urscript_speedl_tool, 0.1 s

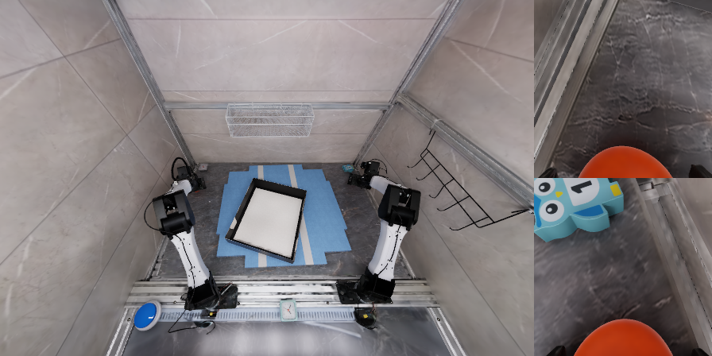R 572 780 626, 18 79 59, 96 0 -29, 80. L -433 772 578, -20 82 54, 93 0 36, 79. Camera 799, 0 77 64, 100 0 0

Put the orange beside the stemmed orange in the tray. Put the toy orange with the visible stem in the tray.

speedl(in_tool([0.000, 0.000, 0.000, 0.00, 0.00, 0.00]), a=5) # right
rq_move(46) # right
speedl(in_tool([0.000, 0.000, 0.000, 0.00, 0.00, 0.00]), a=5) # left
rq_move(46) # left
